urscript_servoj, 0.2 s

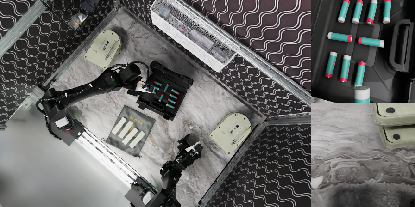R joints -2 97 22 46 2 8, 384 -323 35, 87 -7 -50, -13 -99 -10, 93. L joints -22 111 87 -34 21 41, 430 71 122, 33 -50 -80, -91 -40 -12, 13. Camera 309 -103 1096, 10 8 -99, 64 -77 0
servoj([-0.0388, 1.6966, 0.3826, 0.8015, 0.0411, 0.1421]) # right
rq_move(0) # right
servoj([-0.3840, 1.9422, 1.5198, -0.5932, 0.3627, 0.7212]) # left
rq_move(218) # left

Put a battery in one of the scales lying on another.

servoj([-0.2433, 1.7543, 1.2941, -0.4602, 0.2535, 0.4677]) # left
rq_move(237) # left
